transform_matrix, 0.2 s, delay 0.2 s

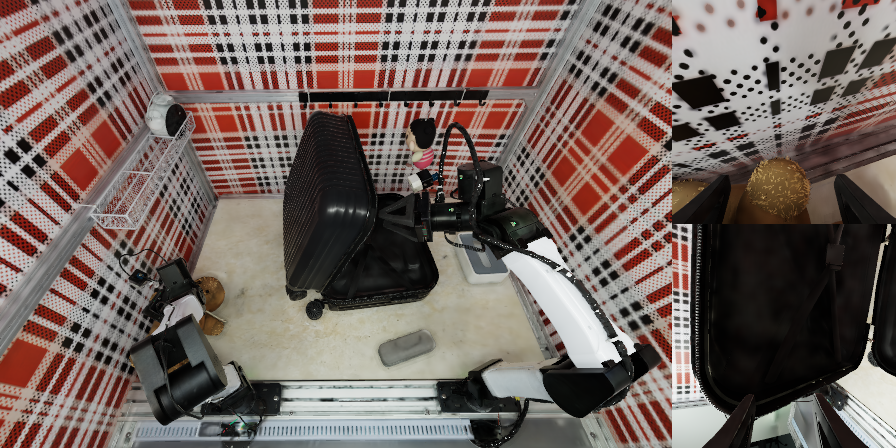R 272 -54 415, 23 92 -31, 15 -35 -92, 45. L 238 563 118, 25 78 -57, 95 -30 0, 75. Camera -121 55 878, 64 0 -77, -1 -100 -1
right matrix: 0.961 0.154 0.229 0.272 -0.163 -0.352 0.922 -0.054 0.223 -0.923 -0.313 0.415; gripper: 0.045
left matrix: 0.168 0.954 0.248 0.238 0.547 -0.300 0.781 0.563 0.820 0.005 -0.572 0.118; gripper: 0.075

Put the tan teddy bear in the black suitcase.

right matrix: 0.809 0.566 0.159 0.256 -0.053 -0.198 0.979 -0.044 0.586 -0.800 -0.130 0.412; gripper: 0.044
left matrix: 0.196 0.947 0.256 0.239 0.548 -0.322 0.772 0.564 0.813 -0.011 -0.582 0.109; gripper: 0.036
